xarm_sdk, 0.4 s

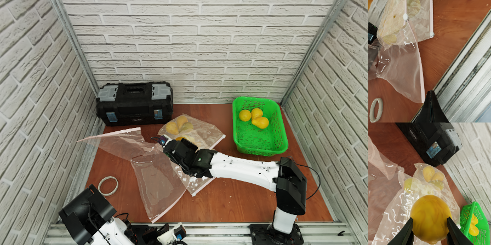R 308 76 193, 81 18 -56, 55 -57 61, 43. L 17 134 72, 74 -27 -62, -64 -55 -53, 0. Camera -127 67 883, 63 -1 -78, -1 -100 0
right.set_servo_cartesian([307.7, 76.2, 193.2, 132.8, -33.9, 75.1])
right.set_gripper_position(402)
left.set_servo_cartesian([16.5, 134.0, 72.2, -139.6, -35.4, -75.6])
left.set_gripper_position(0)

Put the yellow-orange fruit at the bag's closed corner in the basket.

right.set_servo_cartesian([337.2, 15.9, 185.2, 140.2, -33.6, 67.1])
right.set_gripper_position(357)
left.set_servo_cartesian([16.6, 133.8, 72.4, -139.6, -35.3, -75.7])
